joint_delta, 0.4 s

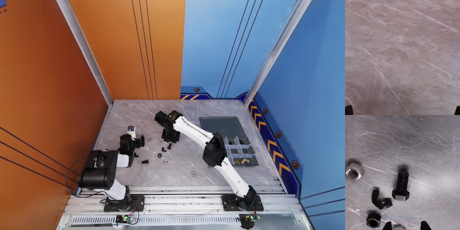R joints 49 143 140 -83 1 59, 325 68 87, 6 3 -100, -18 -98 -4, 30. L joints 0 91 20 44 -1 2, 377 305 70, 90 1 -44, -1 -100 -5, 95. Camera -123 56 875, 65 0 -76, 0 -100 0

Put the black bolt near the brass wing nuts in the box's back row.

R506520488530524559501
